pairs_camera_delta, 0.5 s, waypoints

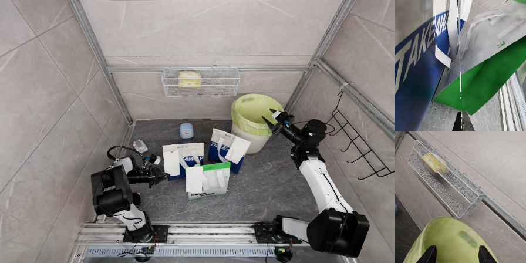R 315 -74 707, -58 -66 48, 67 -72 -18, 44. L -148 218 792, 96 3 28, 25 36 -90, 0. Camera 887, -1 -65 -76

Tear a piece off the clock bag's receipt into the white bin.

R: position x=+0 y=+0 z=+0 rotation rx=+0.1 ry=+0.1 rz=-0.4 grip=-3 | L: position x=-8 y=+6 z=-11 rotation rx=+0.4 ry=-2.1 rz=-0.5 grip=-1
